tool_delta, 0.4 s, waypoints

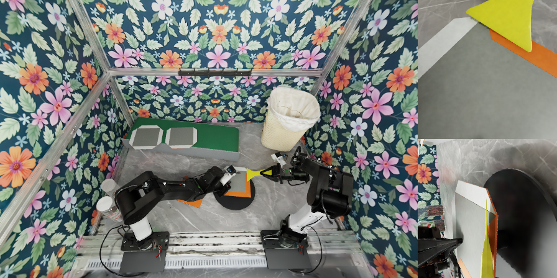R 280 783 422, -86 44 24, 45 89 -1, 7. L 110 809 386, 68 60 42, 53 0 -85, 0. Camera 898, 1 77 64, 100 -1 0

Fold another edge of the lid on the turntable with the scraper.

R454504495496494507493 L488500503500496500500
